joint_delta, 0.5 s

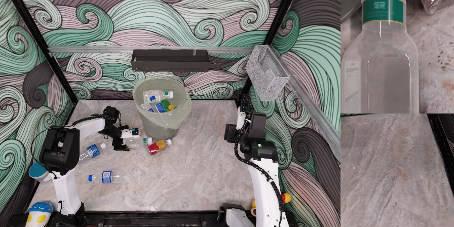R joints -8 59 64 -47 -1 -1, 298 -348 278, 75 -10 -66, -13 -99 0, 68. L joints -10 117 79 -43 25 76, 386 151 43, 7 -45 -89, -100 -1 -7, 88. Camera -128 -64 881, 65 -1 -76, -1 -100 1

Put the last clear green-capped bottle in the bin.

R500500500500500500501 L506527469584501506458
